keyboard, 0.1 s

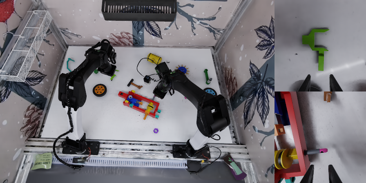R 110 821 406, -22 97 14, 53 0 85, 25. L -183 837 558, 8 97 21, 93 0 -35, 30. Camera 908, -1 89 45, 100 1 0

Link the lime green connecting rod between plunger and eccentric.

-
